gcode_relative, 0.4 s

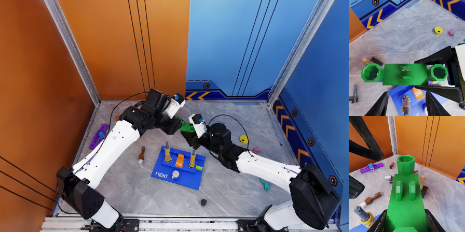R 347 0 224, 69 68 -26, 70 -71 0, 46. L 340 53 289, 50 -50 -71, -71 -71 0, 54. Camera -135 49 872, 66 1 -75, 1 -100 -1

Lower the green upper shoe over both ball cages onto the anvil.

T1 G91 G1 X0.3 Y-0.2 Z-0.9 A0.0 B0.0 C0.0 S0.0
T2 G91 G1 X13.7 Y-9.7 Z-8.2 A-1.1 B-0.7 C0.0 S38.7
